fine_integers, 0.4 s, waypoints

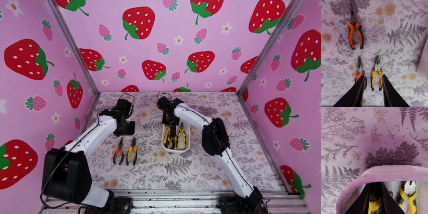R 438 -2 30, 22 -3 -97, -15 -99 -1, 25. L 332 243 124, 26 0 -97, -1 -100 0, 37. Camera -49 63 797, 64 0 -77, -1 -100 -1
43814,-202,2963,31009,-2410,3526,2460,33186,24347,12367,31109,-175,4151,3724

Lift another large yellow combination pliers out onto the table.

42623,-1053,9407,30852,-2420,3586,0,33215,24397,12367,31126,-193,4157,3822
